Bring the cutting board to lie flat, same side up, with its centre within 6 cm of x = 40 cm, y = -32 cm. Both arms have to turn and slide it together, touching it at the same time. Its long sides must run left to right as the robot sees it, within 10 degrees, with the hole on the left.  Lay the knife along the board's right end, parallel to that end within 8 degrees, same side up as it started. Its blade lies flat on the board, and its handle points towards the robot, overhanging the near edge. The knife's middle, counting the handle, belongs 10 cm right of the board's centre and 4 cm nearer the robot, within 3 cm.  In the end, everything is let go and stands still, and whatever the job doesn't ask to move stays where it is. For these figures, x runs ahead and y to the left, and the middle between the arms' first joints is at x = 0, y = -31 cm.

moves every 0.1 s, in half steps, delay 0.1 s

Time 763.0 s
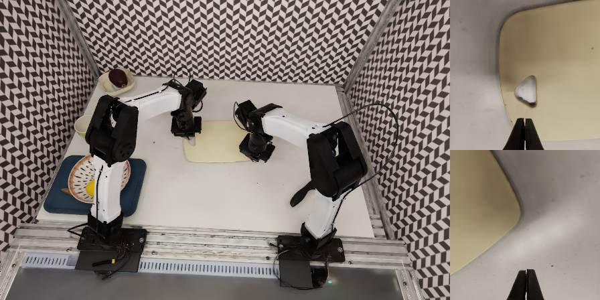C558 R530698368503600507584502446000 L469702395504599510600496500000

R600464456515522481500 L487444523537504486500
R600472456518520481500 L487440525540504487500
R600478456518520481500 L488438527542504485500
R600484456518520481500 L486440524542504485500
R597486462519520482500 L484440525542504485500
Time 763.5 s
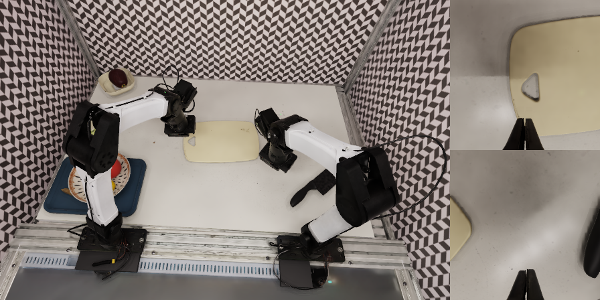C558 R547694359513598515577499436000 L465696394511596525599489497000

R596492464519520482500 L482442526542504485500
R569492475516514485500 L490450526535504490500
R561498478515512486500 L490452526535504490500
R555502483515510486500 L491452525534504489500
R558506477513510487500 L485454519534504489500
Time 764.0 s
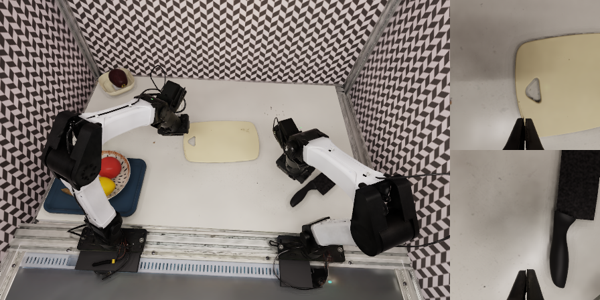C558 R561694353522595520569499428000 L462692395517591539599484494000

R552502482513508487500 L488450520533504490500
R540498489511504489500 L496452521530504490500
R534500491510504490500 L498456520528504491500
R529502492508502491500 L495460519528504491500
R528502491508502491500 L492460516525504490500
